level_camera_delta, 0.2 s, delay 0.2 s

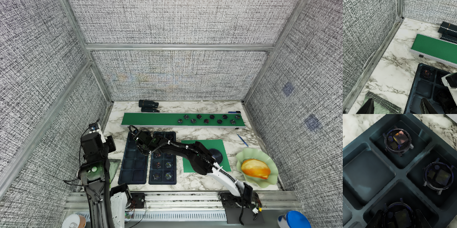R -189 862 451, -44 79 43, 70 -1 72, 36. L -326 618 348, -32 54 78, 92 0 38, 52. Camera 885, 0 77 64, 100 -1 0

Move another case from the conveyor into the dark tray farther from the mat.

R499502503500500501489 L500500500500500500501
